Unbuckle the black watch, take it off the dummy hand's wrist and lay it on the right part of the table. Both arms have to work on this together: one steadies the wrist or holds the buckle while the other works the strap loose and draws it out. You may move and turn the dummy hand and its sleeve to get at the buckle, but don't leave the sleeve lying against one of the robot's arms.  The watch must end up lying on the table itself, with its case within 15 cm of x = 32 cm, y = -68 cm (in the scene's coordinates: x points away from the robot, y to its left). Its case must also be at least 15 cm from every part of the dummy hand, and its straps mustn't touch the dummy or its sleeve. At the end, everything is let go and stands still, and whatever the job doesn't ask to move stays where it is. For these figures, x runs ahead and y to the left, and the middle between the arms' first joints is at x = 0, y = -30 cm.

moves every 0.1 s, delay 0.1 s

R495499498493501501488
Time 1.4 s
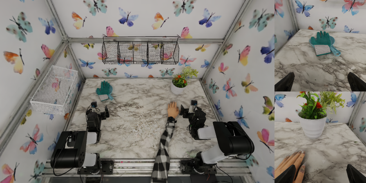C552 R589695372506529596600495495092 L430692363488525596599496513092

R490497495485502503488
R487494494480503504494
R485496492476504505500
R486511487469505505500
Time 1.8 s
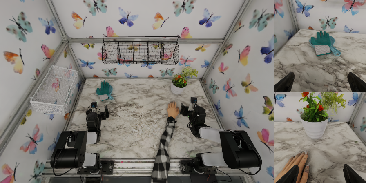C552 R586689372506536593600497495081 L430692363488525596599496513092

R487521482465505504500
R488519479466506504500
R488514478467506504500
R488510478468506504500
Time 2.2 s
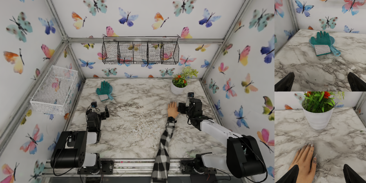C552 R580689371506559580600500493081 L430692363488525596599496513092

R488509478468506504500
R487511476468505503500
R487511475468505503500
R486509475468505503500
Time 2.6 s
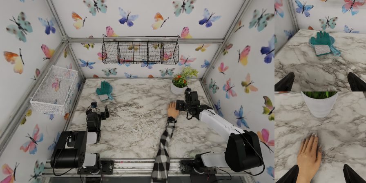C552 R576688369506578562599502488081 L430692363488525596599496513092

R485506475469505504500
R484504474469504504500
R483503473469504505500
R488504475476503503500
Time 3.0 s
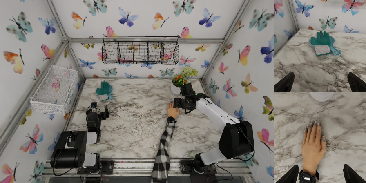C552 R571687366504592540599503484081 L430692363488525596599496513092

R489504475477503503500
R490503475478503503500
R488500481480502503500
R491500483485501502500
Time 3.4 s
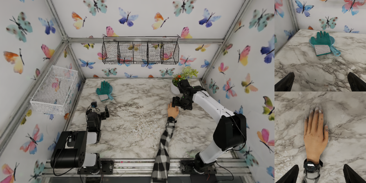C552 R568687363502598522598503480081 L430692363488525596599496513092

R491500482485501501500
R491499482484501501500
R489498485483502502500
R490499484483502502500
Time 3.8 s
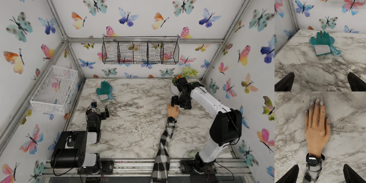C552 R566686362500599512598502478081 L430692363488525596599496513092

R493500483486501501500
R495501484489500500500
R497500486492500500500
R497500489494500500500
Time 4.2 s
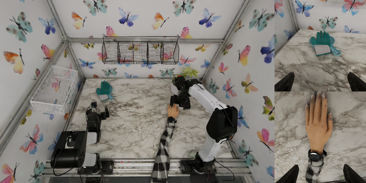C552 R565686361499600503597502477081 L430692363488525596599496513092

R497500491495500500500
R497500492495500500500
R497500493496500500500
R498501495
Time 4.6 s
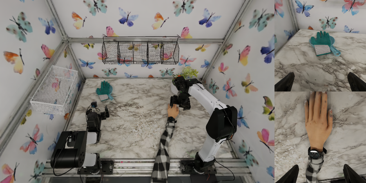C552 R564686359499600500597501477081 L430692363488525596599496513092

R499501496
R500500499
hold
hold
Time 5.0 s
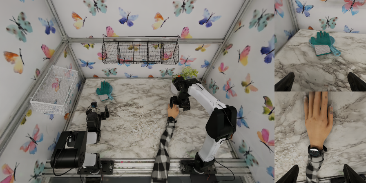C552 R564686358499600498597501477081 L430692363488525596599496513092

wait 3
R500510501
R500518501
R500524500
R500520500
R500517502
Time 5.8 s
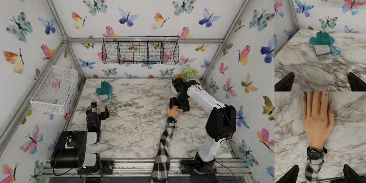C552 R564690357499600497597500477081 L430692363488525596599496513092

R500515503
R500516501
R500516501
R500515501
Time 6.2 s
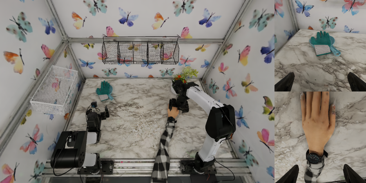C552 R564693358499600498597501477081 L430692363488525596599496513092

R501515501
R501515500
R501513500
R501510500
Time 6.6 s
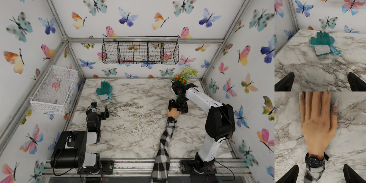C552 R564696358499600498597501477081 L430692363488525596599496513092

R501507500
R501506499
R501506498
R501504498
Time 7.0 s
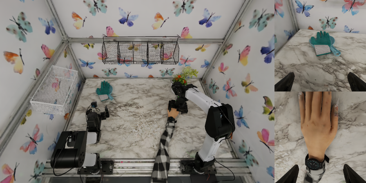C552 R564697358498600498597501477081 L430692363488525596599496513092

R501502499
hold
hold
hold
